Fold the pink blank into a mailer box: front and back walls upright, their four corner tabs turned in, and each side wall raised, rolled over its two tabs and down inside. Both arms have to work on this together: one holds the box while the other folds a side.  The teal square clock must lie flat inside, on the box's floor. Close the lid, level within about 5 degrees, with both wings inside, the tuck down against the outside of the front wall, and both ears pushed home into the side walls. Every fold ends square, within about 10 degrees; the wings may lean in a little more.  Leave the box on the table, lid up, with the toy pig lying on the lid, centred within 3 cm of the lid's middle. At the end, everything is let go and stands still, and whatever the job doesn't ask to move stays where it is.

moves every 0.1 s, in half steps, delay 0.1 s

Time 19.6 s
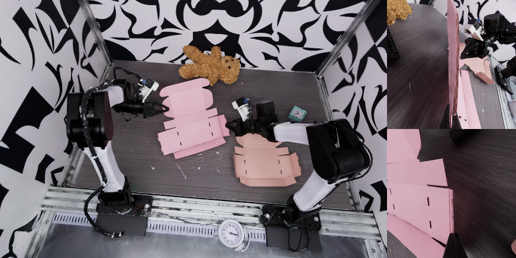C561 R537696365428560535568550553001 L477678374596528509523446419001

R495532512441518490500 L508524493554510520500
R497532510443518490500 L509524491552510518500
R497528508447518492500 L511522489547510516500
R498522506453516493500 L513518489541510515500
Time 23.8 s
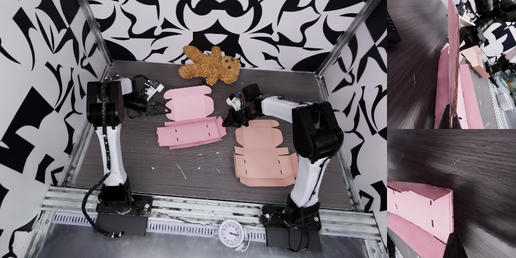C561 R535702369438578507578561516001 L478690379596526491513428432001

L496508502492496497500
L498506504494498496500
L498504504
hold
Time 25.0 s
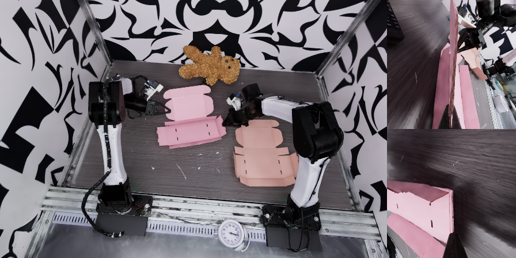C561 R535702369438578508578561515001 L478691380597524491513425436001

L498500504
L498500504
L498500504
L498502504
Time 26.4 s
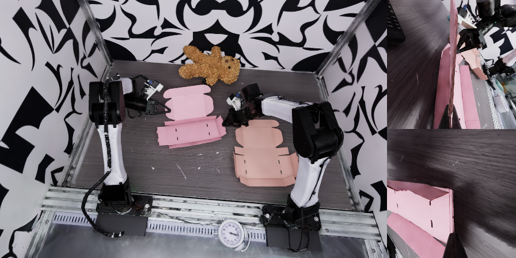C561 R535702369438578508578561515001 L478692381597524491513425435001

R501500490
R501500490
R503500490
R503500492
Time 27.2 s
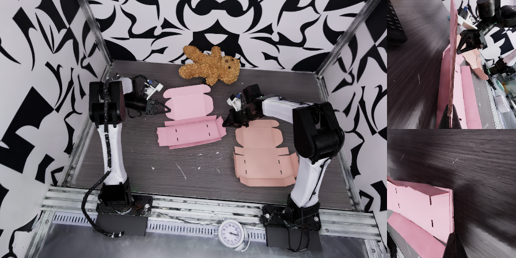C561 R535702369437577508577562515001 L478692381597524491513425435001

hold
hold
hold
hold
hold
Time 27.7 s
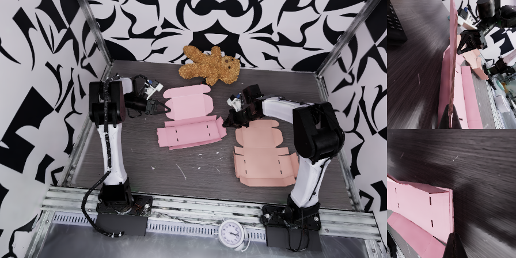C561 R535702368437577507577561515001 L478692381597524491513425435001

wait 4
L502500494
L503500488
L503500488
L501498488
R498500504 L501494492500500502514
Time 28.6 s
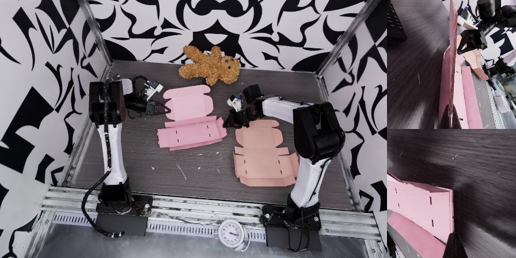C561 R536702368438578507578561516001 L478692380597523492512425435001

R498500504 L501494492500500502512
R498500504 L501494492500500502508
R498498504 L501490492
R498498504 L502488496
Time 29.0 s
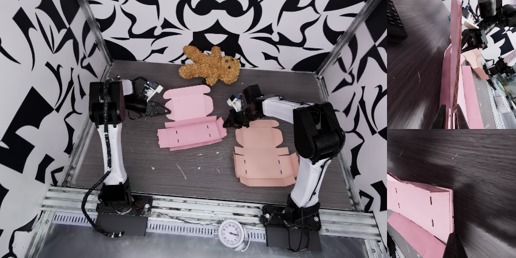C561 R536702368438578507578561516001 L478693380597523492513424436013

R498500504 L502486498
R498500504 L490486501502502502513
R498500504 L478492500500502502513
R498500504 L455490485513504507509
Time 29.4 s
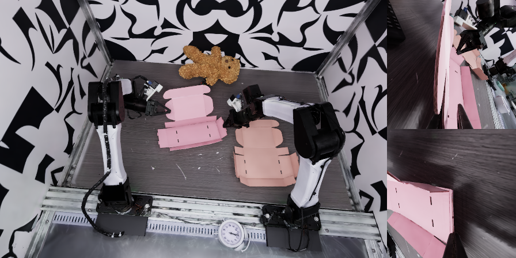C561 R536702368438578507578561516001 L477691380597523492513425435022

R498500504 L436490471523506514500
R498500504 L449492440532508520500
R498500504 L472490416538512523500
R498500504 L493496434532512520500
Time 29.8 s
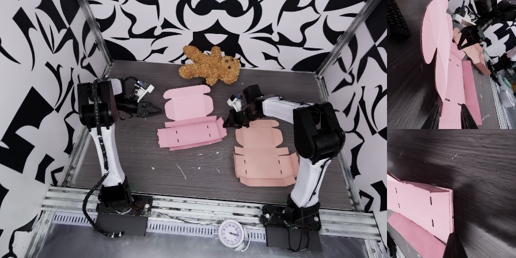C561 R536702368438578507578561515001 L469688375596528497517432429027

L508510443536514521505
L516524443538512521505
L516528449527510518500
L522522452534510520500
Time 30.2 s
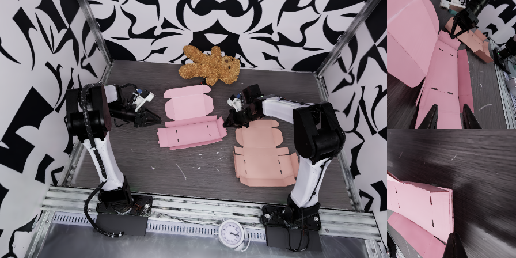C561 R536702368438578507578561515001 L469686363593537498519446418032

L527524456538508521500
L523526460527506518500
L529526464532506520506
L534530467536506521506
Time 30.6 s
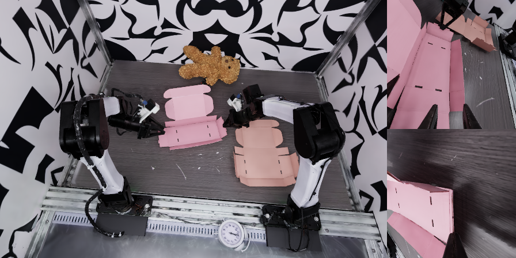C561 R536702368438578507578561515001 L474686353590544501520461410033

L528532470525504518500
L531528480527504518500
L528530494529500518500
L529534486527500518500
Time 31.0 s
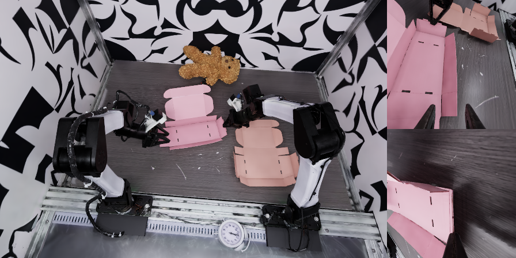C561 R536702368438578507578561515001 L479689345587550504519475405037

L522524496521500514500
L517520515521498512505
L517522517519498511505
L521524508517498511500
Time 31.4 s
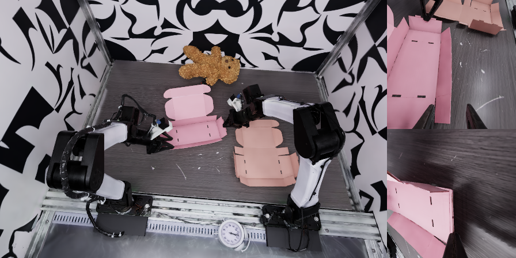C561 R536702368438578508578561515001 L483692341584554508519486403041

L519520509517498511500
L515516515517498509500
L515514515517498509500
L515516513515498507500
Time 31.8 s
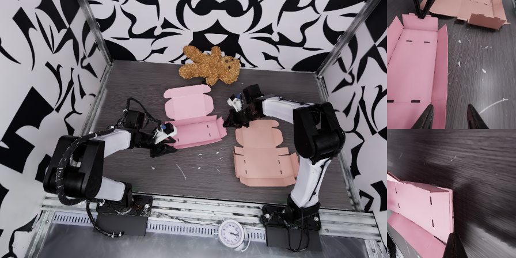C561 R536702368438578508578561515001 L486694339582556510518491402042

L515516511515498507500
L511512515513498507500
L505506520512498505500
L503504520510498503500
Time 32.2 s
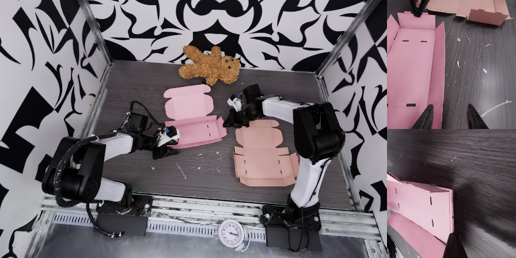C561 R536702368438578508578561515001 L488696338581558511518495402042

L501504518508498503500
L501504516506498504500
L501504514506498504500
L503504512506498504500
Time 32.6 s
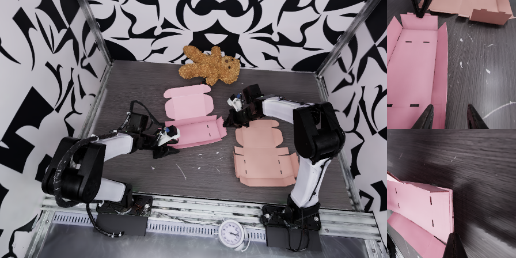C561 R536702368438578508578561515001 L488696339580558513518497402042

L503504508
L502504504
L500506500
L500506498
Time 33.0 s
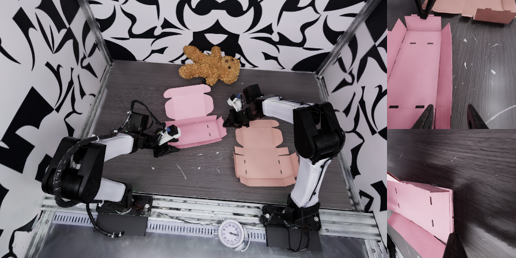C561 R536702368438578508578561515001 L488695341580558516519500402042

L500504496
L500502496
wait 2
L511522511496504498500
L522544522494506498500
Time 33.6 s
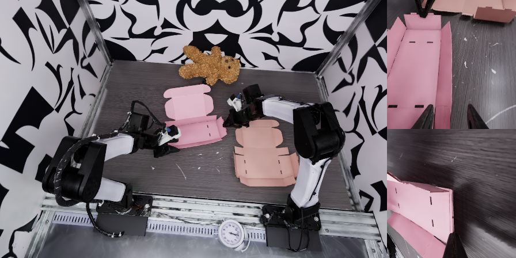C561 R536702368438578508578561515001 L488696341579559515519500402042

L528550528496504498500
L535530537506502496500
L528498548516500493485
L520486551514500495485
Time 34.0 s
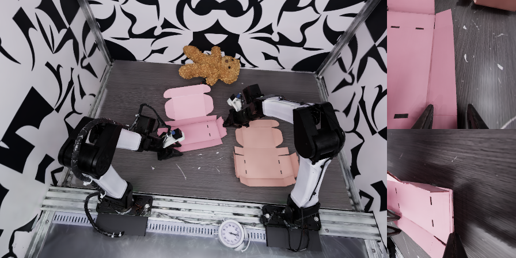C561 R536702368438578508578561515001 L491707341579561509517492402038

L510478547512498497480
L505474546510498497487
R502500494498500500514 L503476538508498497486
R502500494498500500509 L500484526504500498492
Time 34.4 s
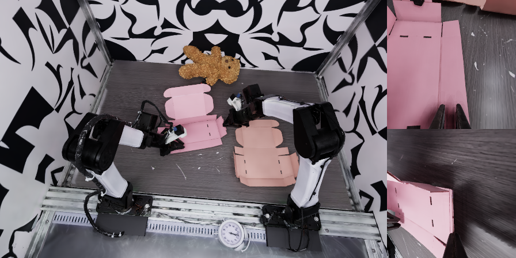C561 R536702369438578509578560516002 L493705346580559511517496401013

R504496494498500500510 L499490512502500500491
R506494494 L499494508
R514482493 L498494506
R522472494 L498494506
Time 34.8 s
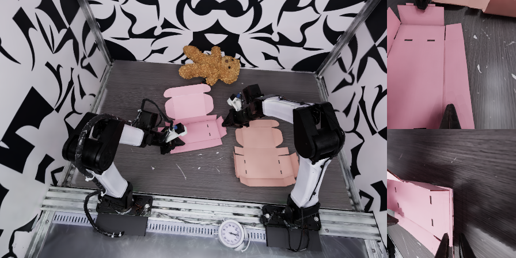C561 R536702369438578508578560516013 L493704347580559511517497401000

R532454494 L498494506
R540436497 L499494508
R538440475510506501494 L499494508
R527450458518510499494 L498494506
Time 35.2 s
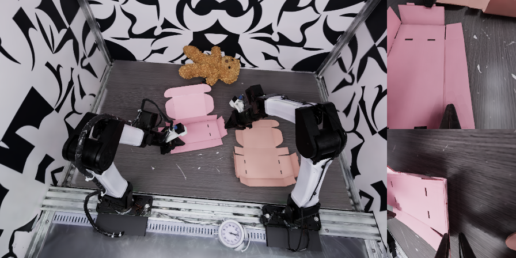C561 R540702366439579505579560514011 L493704347580559511517497401000

R516468447516510497500 L499494508
R505486462514510497495 L499492508
R495496480512508497495 L501494508
R491500483510506499500 L500496504
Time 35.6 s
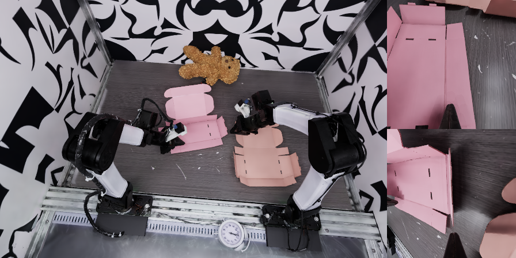C561 R542699357440579509580559514000 L493704347580559512517497401000

R493494486510506499500
R495488492512508499500
R496484496512508501500
R498484498510506501500
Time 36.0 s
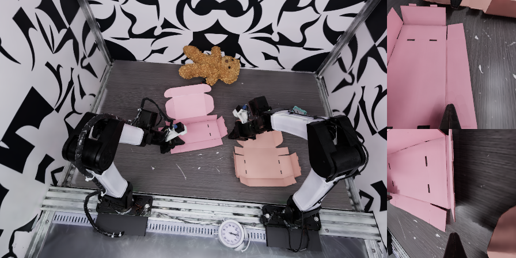C561 R540701353440580509580558514000 L493704348580559512517497401000

R498488498510506499500
R498488496508506499500
R498488494508506499500
R500484500508506499500
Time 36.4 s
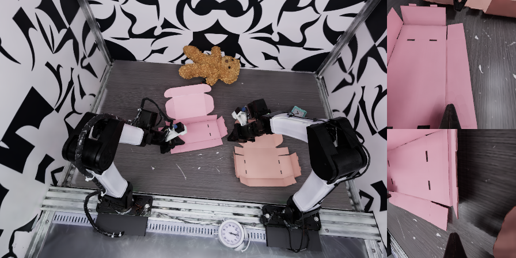C561 R539702351440580509580558514000 L493704348580559512517497401000

R502482506510506499500
R505482508508506501500
R505482508508506501500
R505484508508506499500
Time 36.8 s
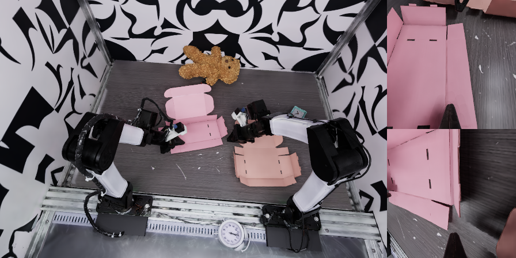C561 R539702350440580510580558514000 L493704348580559512517497401000

R504484506508506499500
R502484506506504500500
R502490506
R500498504
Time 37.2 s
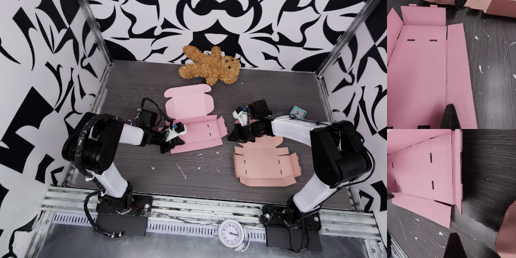C561 R539700351441579513580558515000 L493704348580559512517497401000

hold
hold
R513498511491494511520 L499482488502500500514
R524496520480488524520 L498464478504498500510
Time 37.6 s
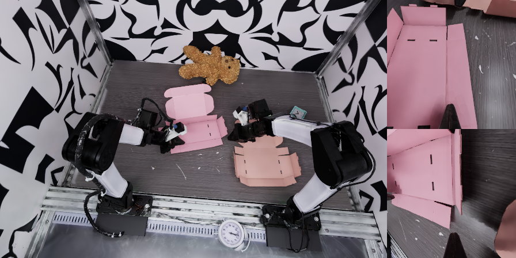C561 R540700351441579514580558515003 L493703348580559512517498401002

R517492545482488521520 L496456450502498500527
R506496556485490515507 L496466424494498502518
R490496533489488511500 L494492424486498505510
R480502528489490509500 L499508428483498507521
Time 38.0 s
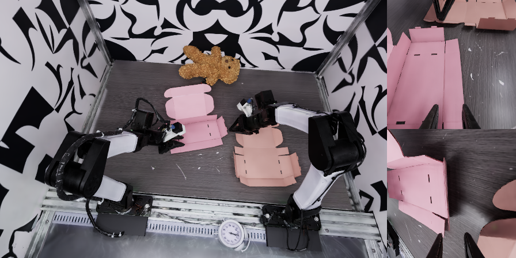C561 R543698361436576511576563513026 L493692343582555517517506402030

R478512524488492507500 L497518436483496507521
R478518526488494505500 L499522436484496507510
R481518519490494505500 L498520450486496507500
R479520508490494505500 L498520470488496507500
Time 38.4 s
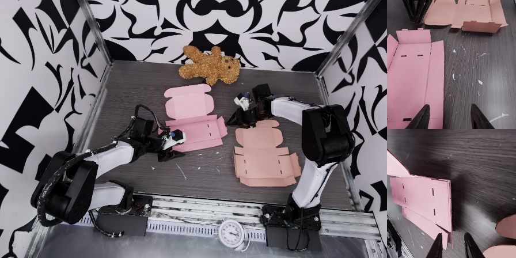C561 R541698368435575509575564513026 L494691334582556515516504401050

R476522500490494505500 L495522482488496507500
R476524496490494505500 L495524486488496505500
R478524498490496505500 L495522486490496505500
R478522500492498505500 L495522486490498505500
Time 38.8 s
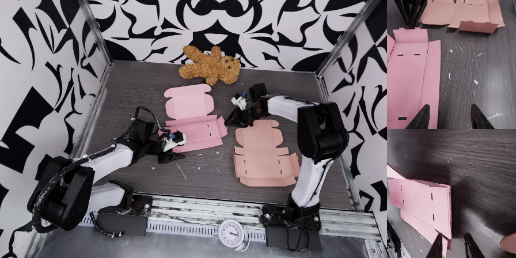C561 R539701369435575507575564514026 L494691333581556515517503401050

R478520500494498504500 L495520488492498505500
R480518500496498506500 L497516490492498505500
R484518499496498504494 L499512492494498502500
R488520497494498504494 L500508496
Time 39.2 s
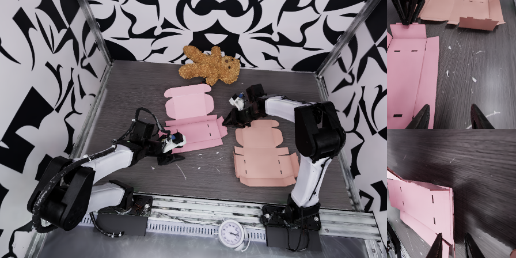C561 R537702369434575507575565514025 L493693332580558515517500402050

R491520493492498503488 L500506498
R491520491490498503492
R493520490492498503500
R493520490492498503500
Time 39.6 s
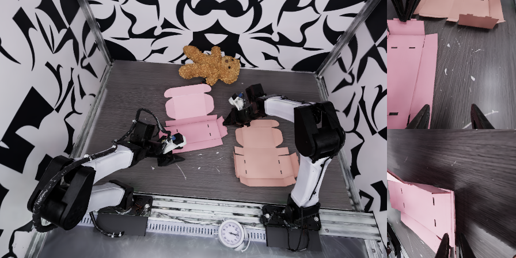C561 R537702370434575508575565514013 L493694331580559514518499402050

R493516492492498503500
R494506494494498504500
R496498496498498504488
R496494500500498502488
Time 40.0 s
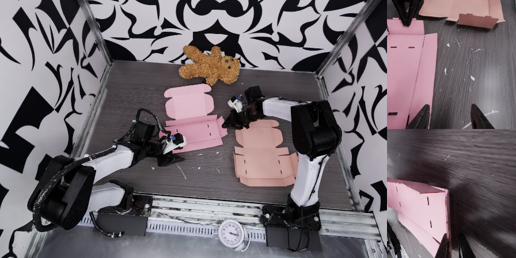C561 R536705368433574504574566512007 L493694331580559514518498402050

R498494500
hold
hold
hold
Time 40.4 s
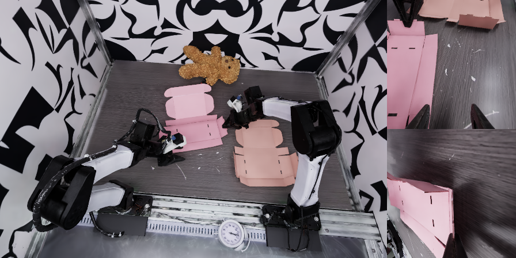C561 R535704368432573504573567512001 L493694331580558514518499402050

hold
hold
hold
hold
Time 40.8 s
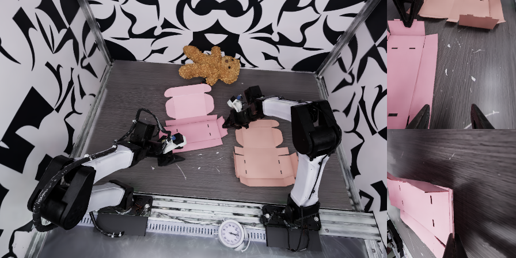C561 R535704368432574503573567512001 L493694331580558514518499402050

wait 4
R502492500516500503500
R504484496533500506500
R503478492547502509500
R504476494555502510500
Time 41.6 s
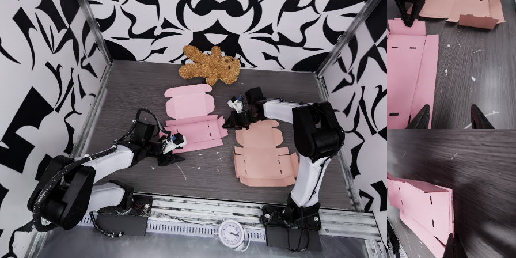C561 R536704367432573509573566517001 L493694331580558514518499402050

R498472502559500512500
R497472508563500513500
R496472506563500513500
R496472506565500513500
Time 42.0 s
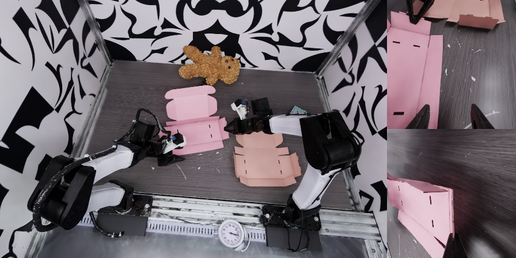C561 R537701363428565525570564533001 L493694331580558514518499402050

R498472504565500511500
R498472502567502511500
R500474498567502511500
R502474496567502511500
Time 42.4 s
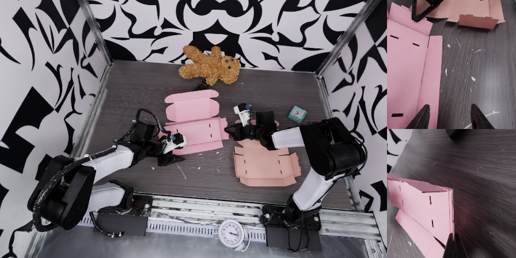C561 R537699361424551541565557550001 L493694331580558514518499402050

R504476496567502511500
R504476494565502511500
R504478498549502508500
R504482500532504504500
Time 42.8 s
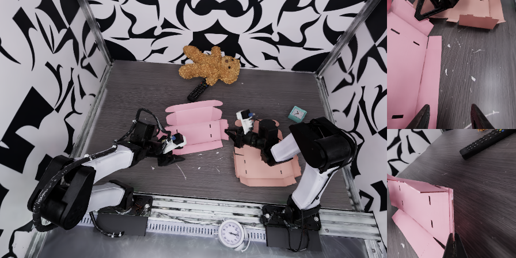C561 R537698359422534552562544565001 L493694331580558514518499402050

R504484504520504502500
R504486502514504501500
R503490508494504498500
R501494512478502496500
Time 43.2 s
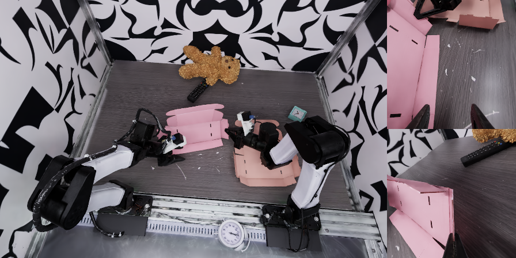C561 R537697360422530556563539567001 L493694331580558514518499402050

R499496518462502495500
R498500520451502494500
R499512514443502492500
R500522504437500491500
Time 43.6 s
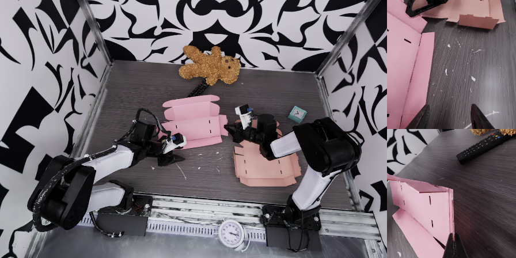C561 R536696364424540551565545561001 L493694331580558514518499402050

R502526496435500491500
R501524492433500491500
R503524490433500493500 L499496516498502500510
R505528490433500493500 L500494532496504500510
